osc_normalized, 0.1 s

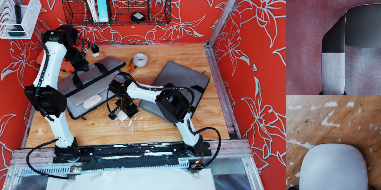R 222 36 15, -12 12 -99, 74 67 -1, 75. L 395 231 210, 14 -18 -97, -84 -55 -1, 18. Camera -155 -31 916, 48 -3 -88, -5 -100 1

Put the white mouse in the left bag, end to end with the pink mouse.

[0.001, 0.001, 0.003, -0.001, 0.003, -0.003, -0.44, 0.000, 0.000, 0.000, 0.000, 0.000, 0.000, 1.00]
